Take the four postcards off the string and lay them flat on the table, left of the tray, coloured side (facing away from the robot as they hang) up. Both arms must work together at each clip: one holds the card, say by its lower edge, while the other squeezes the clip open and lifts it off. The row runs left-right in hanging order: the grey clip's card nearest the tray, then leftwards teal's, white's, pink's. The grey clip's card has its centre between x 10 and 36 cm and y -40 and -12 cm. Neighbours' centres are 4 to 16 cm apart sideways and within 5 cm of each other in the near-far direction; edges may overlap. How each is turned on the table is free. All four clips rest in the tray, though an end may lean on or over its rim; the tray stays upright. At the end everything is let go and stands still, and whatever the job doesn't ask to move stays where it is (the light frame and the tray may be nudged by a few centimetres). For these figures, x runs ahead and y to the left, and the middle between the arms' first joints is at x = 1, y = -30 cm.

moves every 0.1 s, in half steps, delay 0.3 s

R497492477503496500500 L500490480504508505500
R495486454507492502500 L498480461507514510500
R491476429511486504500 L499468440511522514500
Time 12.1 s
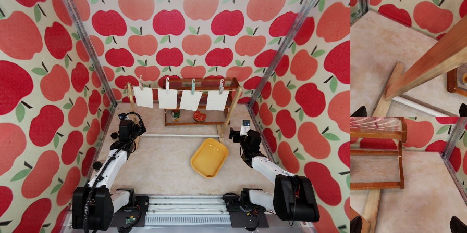C550 R605684376511533594599491491096 L444675376492549587592469526096

R491464419514482505500 L499458433513526517500
R487466421512480503500 L503464435510530520500
R468474426511476504500 L515472443506532521500
R449482431509470505500 L522476450504534522500
R440486432508468507500 L529476455504536522500
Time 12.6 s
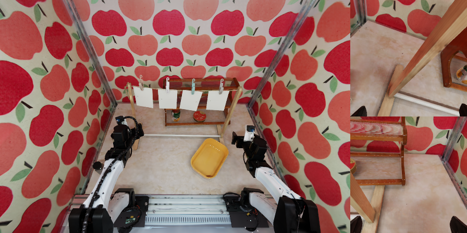C550 R605678364506525597600494495096 L442667366498540592595473514096

R429484446508468507500 L532470463504534522500
R418486459509468508500 L538462471507534522500
R411488470509470508500 L542452475509534521500
R409490480507472510500 L544438481513534520500
R415480487512478509500 L545430483516534521500
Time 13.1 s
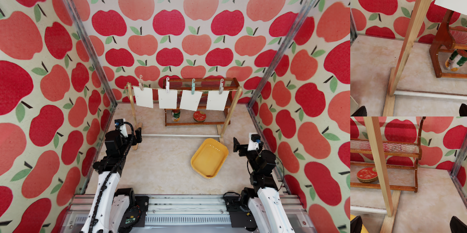C550 R595669352489511599599495511096 L446662359510536593599485495096

R422472494515482509500 L546430485516536521500
R456474499515494509500 L536450488511528517500
R459466506517496509500 L537450486511526517500
R450458508520494510500 L539448485513528517500
R429452506523486510500 L546436485515532519500
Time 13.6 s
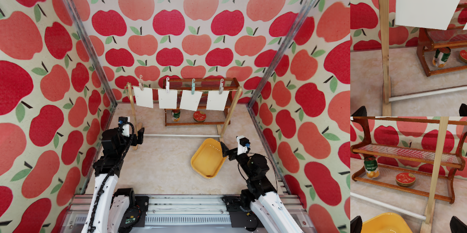C550 R575669348466507594594497534096 L452651357523530593597497477096

R452456504521492511500 L533448487514524515500
R455446504525494513500 L536450488512526516500
R447440503528492514500 L539452485511526517500
R424438503528484514500 L545440486513530517500
R448446502524490512500 L536450488511524514500
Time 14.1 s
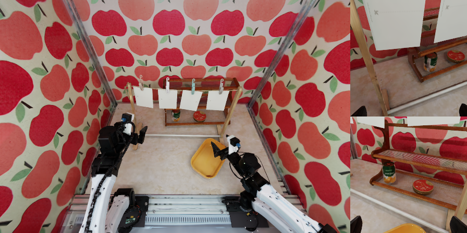C550 R564667350458501591591497542096 L457643355533526591593507464096

R452430504529492515500 L535452486511524514500
R446414501533488517500 L536454485511526517500
R423412501535482519500 L542444483513532517500
R443422501528488516500 L533454484511524514500
R443418498529488518500 L535456483511526514500
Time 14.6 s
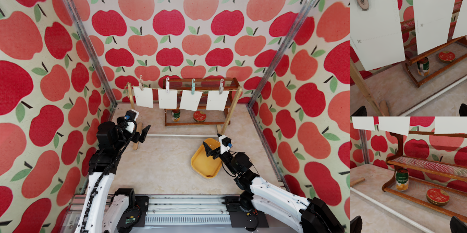C550 R550665350448494585586496552096 L463635354543524587586518452096

R440408498533486520500 L539454482511528517500
R421414503532482518500 L544444481513530517500
R442430500527486515500 L535456483511524514500
R448430495527486515500 L531462481510524513500
R450430491525486516500 L529468482508522514500
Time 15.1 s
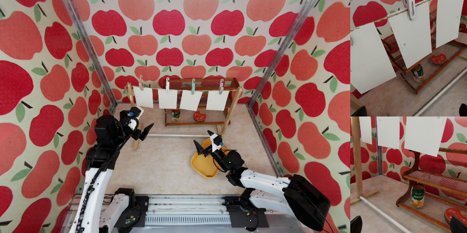C550 R535661352440485578580494560096 L469625353554522581576529442096

R442436494524484515500 L531460481510522513500
R447444493521484511500 L528462481510522513500
R458450495519486511500 L521470481507518510500
R465454491517488509500 L518478484506516508500
R468458492515490509500 L519482485503514508500
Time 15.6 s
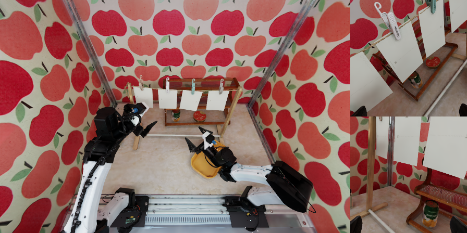C550 R525655353434475571575492566096 L474619352561523576566538435096

R471462492513490507500 L519482485504514505500
R472466494512492506500 L516480485504512505500
R475468494512492506500 L515482486504512505500
R474470495510492507500 L515480486504512505500
R478470494510494507500 L513482487504510505500
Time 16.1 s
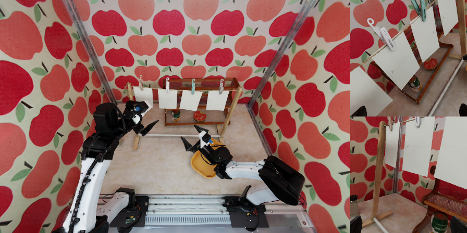C550 R520652353432470567572491569096 L477616352565524572560542432096

R482472493509494505500 L510488487502508503500
R490472493509496505500 L507492487501506502500
R491474495506496505500 L506492488
R491476495506498505500 L507490490
R492476496506498505500 L507490490
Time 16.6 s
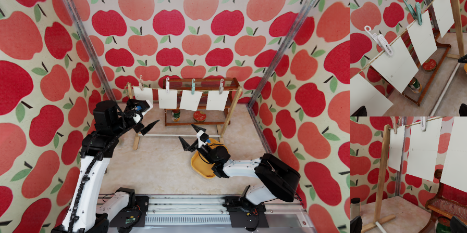C550 R518652352430469564570490571096 L478615352567524571557544431096

R492480496505498504500 L505490491
R496490498 L504496495
hold
hold
hold
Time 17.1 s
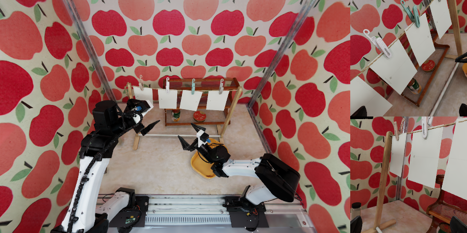C550 R517648352430465563570489571096 L478614350568524570556545430096

hold
R495498524503492498494
R490494546505484496494
R485488569508474494488
R487486578508468494491
R481490567507464492495
R476496564504460489490
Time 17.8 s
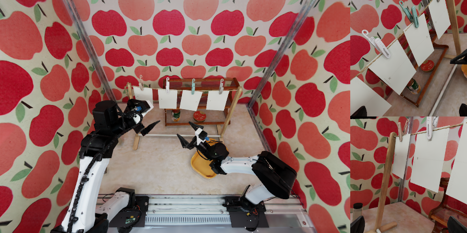C550 R515647358427464558566486574086 L479614350568524569556544430096

R474500565503458488490
R477504568502460486494
R475508572500460487491
R472512572497458487491
R477516555496466488495
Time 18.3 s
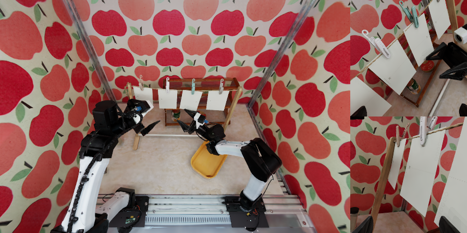C550 R511642375416462539549476583072 L479614350568524569556544430096

R466518541492470493500
R450518531492472499500
R449508539499468498500 L508486514506508501500
R456504541505464494500 L519474528508514501500
R469496539510464487491 L531456547512524503494
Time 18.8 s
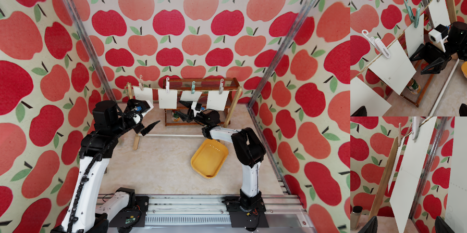C550 R505640386409462519531469590063 L479614350568524569556544430096

R485494539514466482491 L538448556515530503494
R494502535507474482495 L532458548514526505500
R503512543505482481490 L534462544514528505495
R503518546505488481490 L535450536516530505495
R501518544505492484495 L532452531515528503500
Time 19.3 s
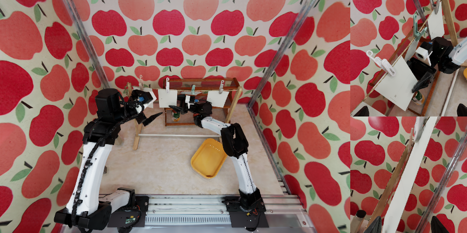C550 R497635392407463492511452587054 L484607360576522561546548425091

R503520543501496484495 L533468540511530504495
R503522540497500487500 L535480546505534506495
R505522539494502489500 L530484540504530505500
R505524536488504491481 L529510538501532504500
R507524535485504494481 L529536531495534506500
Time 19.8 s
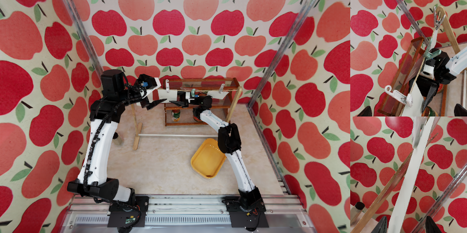C550 R496633395407471480502439579040 L491595370585517550532559426083

R506524534482504493490 L521530521496528505500
R507522532484504495488 L515542516494524505500
R507522532484506495489 L510554507491520505500
R507522532484506495494 L508546504494518502500
R508520530485504497500 L506544508494516502500
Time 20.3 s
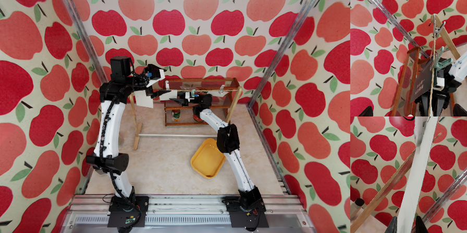C550 R496633396406473479501436577016 L496596378592518535517563424082

R505516524488504497500 L505548514491514502495
R501512514489502499500 L505544516491512502495
R498500504493502500500 L502542516490510500500
R496496498 L501540514490510500500
R498494497 L500538513491508502500
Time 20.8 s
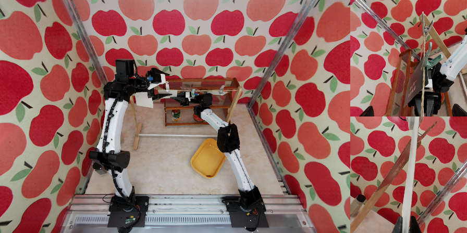C550 R498636400405474482501441581010 L498601378595518526509564424078

R498486494 L500538513490508503500
R500484493 L497534512488504501500
R501484492 L496524508490504500500
R502486493 L494518502490502500500
R504486495 L494516502492502499500
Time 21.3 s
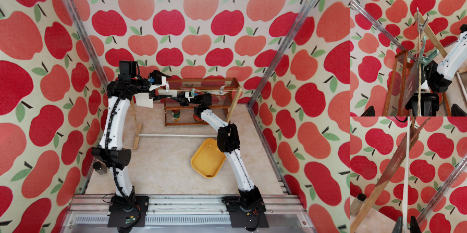C550 R497638401405474484502444583010 L499605380596519522505564423078

R502484493 L495516504492500499500
R502486493 L495516504492500499500
R502486493 L494512502494500499500
R502486493 L496498498
R502486493 L498496497
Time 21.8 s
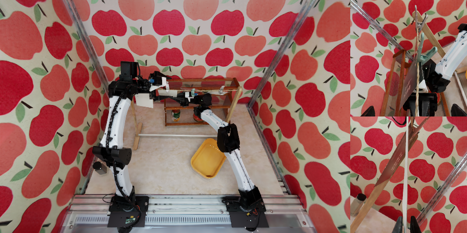C550 R497638401405473484502445583010 L499607381596520521504561421078

R502490496 L499496496
R502496499 L499496496
L500498497
hold
L500496497
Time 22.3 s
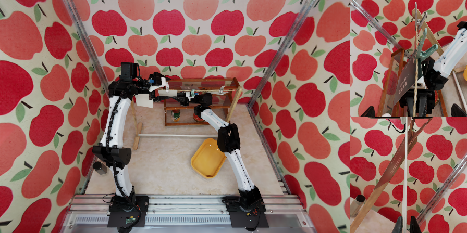C550 R498636401405473484502444583010 L498607381596520520504561421078

L499494496
L499494496
L500494497
hold
hold
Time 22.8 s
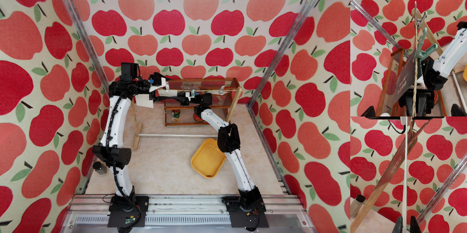C550 R498636401405473484502444583010 L498607381596520520504560420078

hold
hold
R500502500502500499490 L500502503498500501460
R500502500502500499490 L500502503498500501460
L500502503498500501460
L500514507496500501471
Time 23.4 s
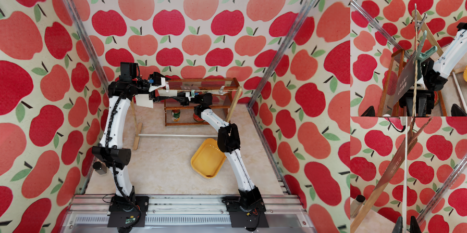C550 R498636400405473484502443582002 L498607380596519520505561421060

L500516510496500501480
L501514512498500501493
L501514512498500501495
L501514512498500501495
L501514512498498501495
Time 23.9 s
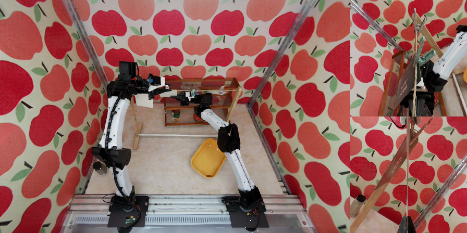C550 R498636400405473484502443582001 L498605379596519520504561421016

R500508500 L499504506497498500505
R499514498 L499494496
R499516498 L498494494496496501500
R499520498 L497486490496496501500
R499526498 L496480485496496498500
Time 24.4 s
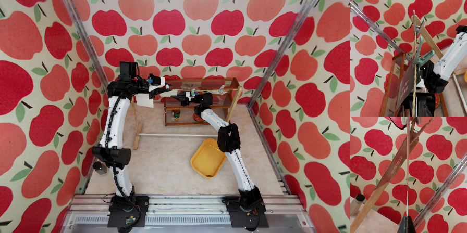C550 R498636401405474484502443582001 L499605379597518519504562422016

R499528498 L495476481
R498528497 L495476481
R498530497 L495472476
R498532497 L495466474
R496534495 L494462469
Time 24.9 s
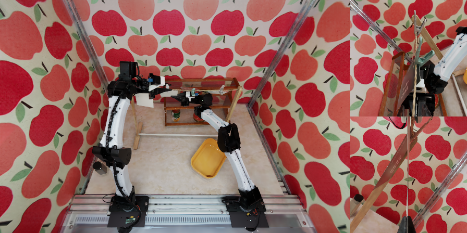C550 R498637401405472485504443582001 L499605379597518519504561421016

R498534497 L496460468502498496500
R496532498 L498470474
R496528498 L497476480
R497526500 L498468474506498498500
R497526500 L496466472508498497500
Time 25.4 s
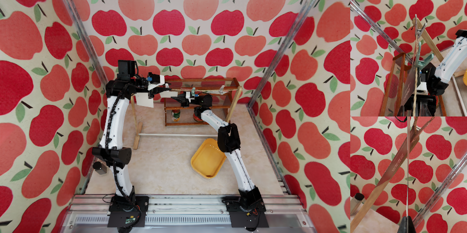C550 R498638401405472485504442581001 L498604379596518520505559419016

R496526501 L496464472508498497500
R496524501 L496464472508498497500
R497520500 L498464474509500498500
R496518501 L499472478507500500500
R497516502 L499482486
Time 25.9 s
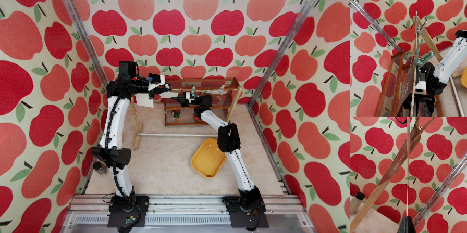C550 R498639400405473484503442581001 L498603378596518520506558419016

R498508501 L501500494
R498506501 L500506500
R498506501 L500506500
R497506502 L500504503
R497506502 L501504504
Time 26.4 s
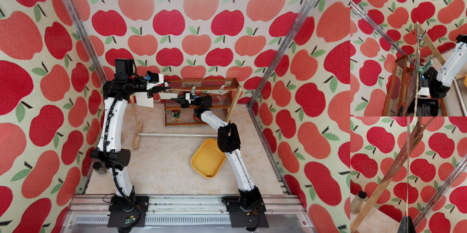C550 R498641400405474484502442582001 L498599375596516521507561421016

R498506501 L501504504
R498506501 L500506507
R498506501 L502508509
R498506501 L500508507
R498504501 L500508507
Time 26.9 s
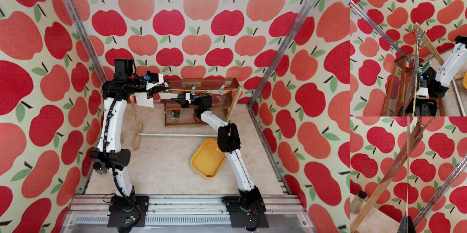C550 R498641400405474484502442582001 L498598374596517521507561421016

R498504501 L500508507
R498504501 L502506506
R498504501 L502506506
L501504504
hold
hold
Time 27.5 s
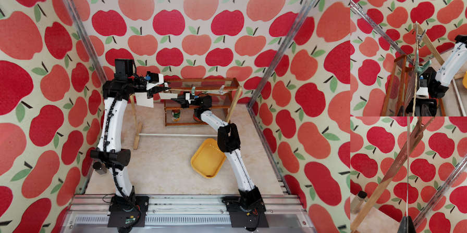C550 R498641400405474484502442582001 L498599375596517521507561421016

hold
R501518484504504502499 L500498487502498499500
R501536469510508503499 L498494474502496499500
R502546450518514507499 L495484458502492499500
R506508432535518513499 L492466443506488498500
R511470426550522519499 L494462439506490498500
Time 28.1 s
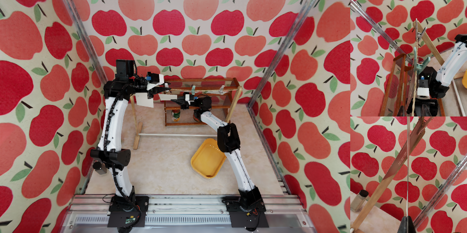C550 R497651400404476486501447585001 L498603376596518521506559419015

R507456427559522518499 L491468439506490498500
R499466430560520512499 L486476440506490498500
R493482435556520507499 L484490439502490499500
R496472455546516507499 L489486456503492498500
R485474458547512502499 L480498467503496498500
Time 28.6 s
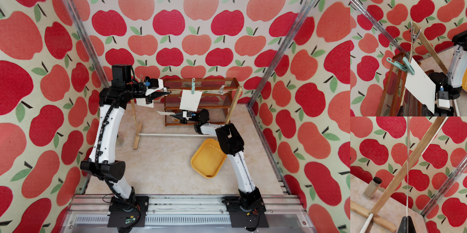C550 R496666387403478491506440579001 L496601367595518526511559420015

R477478457549510495499 L472518476502500499500
R476480455547510492499 L472528476
R464486450546506485499 L466534478500506500500
R458496452547506479499 L466534473502510499500
R469494466539506482499 L474522472503512498500
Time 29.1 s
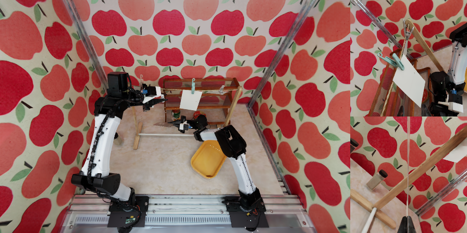C550 R492673376402485490505425566001 L492606362594520529513556418015

R466502463540506480499 L474530472500514497500
R464510462542506475499 L474534472500516497500
R470504468537504479499 L476532475500514497500
R467504460539502478499 L477542480498514497500
R463506458542502475499 L477548483495516496500
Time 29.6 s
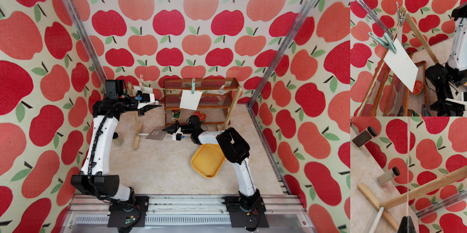C550 R483679367401502489493414551001 L486615362594521527511556418015

R473498468535504480499 L479538483494514495500
R466496463540502480499 L481536485494514495500
R464494462541502478499 L483526478495514494500
R469484473538502484499 L487512477498512494500
R464480470539500482499 L489504479500508493500
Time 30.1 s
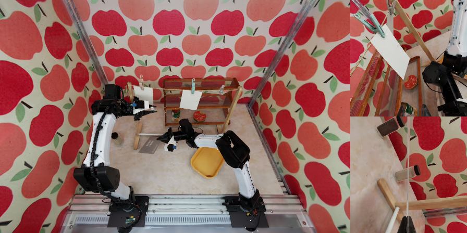C550 R475689358403521490477410537001 L480625363595524521505554416015

R460480470544500481499 L492498476501508492500
R468468482539500488499 L496490478501506492500
R469478483535500490499 L498488481497506490500
R475486491534502492499 L501482484497504490500
R482478503529502498499 L502478486497502490500
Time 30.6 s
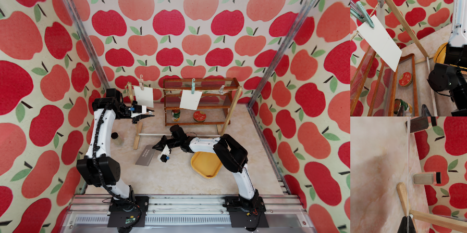C550 R467698348409540494459411521001 L477631362595525518501554416015

R484486505524500502499 L502474486497502490500
R487492510520500503499 L500474487497500490500
R489500511517500502499 L501478489498500491500
R489504509515498503499 L501486492498500494500
R488502504514498505499 L502492493
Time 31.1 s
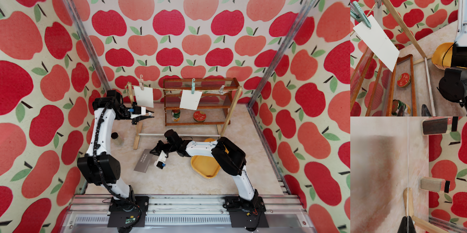C550 R465702345412548500453413511001 L477631361596524516501554416015

R489496506513498507499 L501494494
R489492506512496509499 L500496497
R492496503510496507499 L500496497
R492500503508496507499
R494500502508498507499
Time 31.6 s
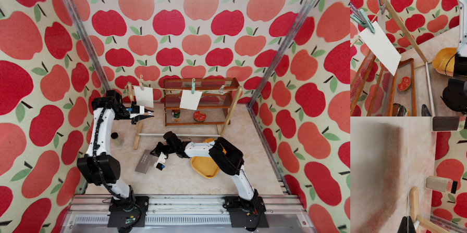C550 R465707346413550502451413508001 L477629361597521516502553415015

R494492502508496507499
R494486502508496507499
R491480502509496508499
R491480502507496510499
R491480502506496508499
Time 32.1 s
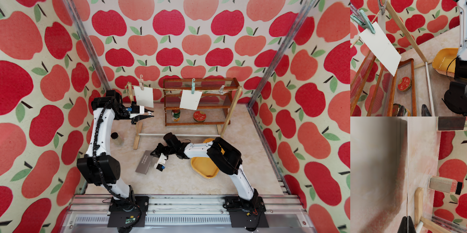C550 R465710346414551502450414507001 L477629360597521516502553415015

R493482500506496508499
R494484499505496506499
R496486501504498505499
R497490500
R499492498
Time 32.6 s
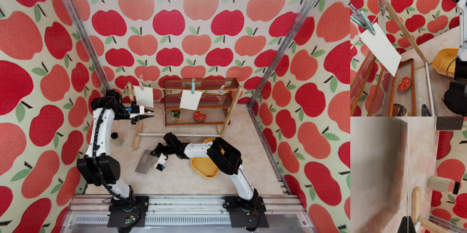C550 R464708346413549503452413505001 L477629360597521516502553415015

R499494498
R499494498
R499496498
R499496498
R500496500
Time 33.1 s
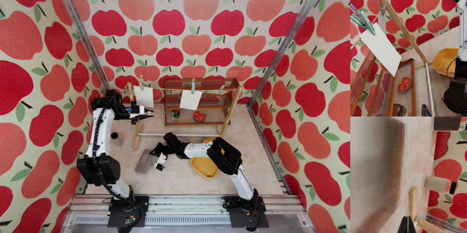C550 R464708346412548503452412504001 L477629360597521516502553415015

R500496500
R500496500
R500496500
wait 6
R500496500500500500540
R500496500500500500540
R500496500500500500540
R500498500500500500523
R500496500500500500516
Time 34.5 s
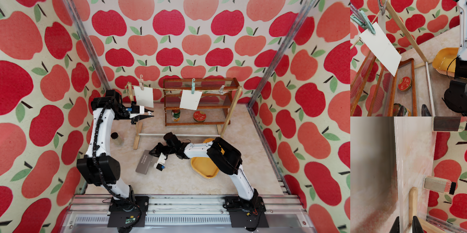C550 R464708346412548503452412504040 L477629360596521516502553415015

R500498500500500500505
hold
hold
hold
R521494511
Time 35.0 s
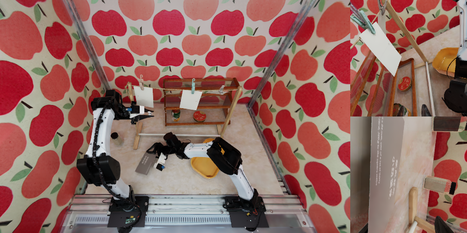C550 R464708346412548502452412504062 L477629360596521516502553415015

R541490524
R561474534498502501500
R571456544495506504500
R554462537498506504500
R541448521492510506500
R537444509488514507500
R542434503480518507500
R553430507477524510500
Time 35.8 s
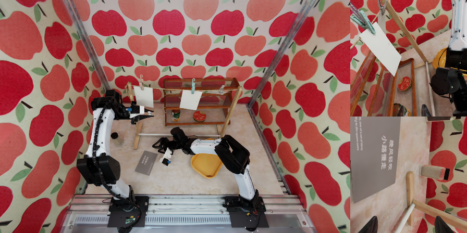C550 R474700353411545506455411506062 L477629360596521516502553415015

R565434513476528511500
R573448517473530511500
R577454519473532511500
R575454518473532511500
R573454517476532511500
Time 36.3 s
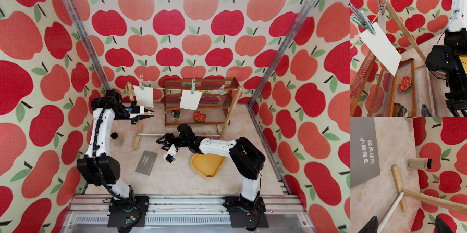C550 R483685351409540510463410520062 L477629360596521516502553415015

R573450520476534511500
R577454519473534511500
R575460518472534509500
R575460518472534509500
R573460517469534509500
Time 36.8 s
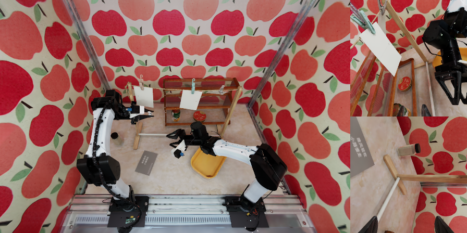C550 R496673352408534521475411537062 L477629360596521516502553415015

R571464516469534509500
R569460518469534509500
R568460516469534509500
R563462517468534507500
R560452519469534509500
